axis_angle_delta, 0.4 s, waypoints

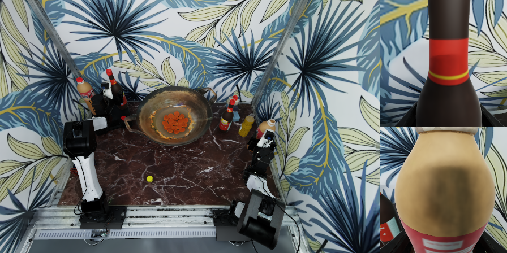R 338 -439 221, 94 -34 -1, -34 -94 1, 66. L 636 366 201, 99 -10 1, -10 -99 0, 67. Camera -128 -67 902, 59 -2 -81, 2 -100 4

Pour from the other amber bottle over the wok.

right position: 1.6 3.0 2.3; rotation: 0.27 0.87 0.40 3.2; gripper: 2.6
left position: -0.3 0.2 -1.6; rotation: -0.09 0.99 0.05 2.4; gripper: 8.3
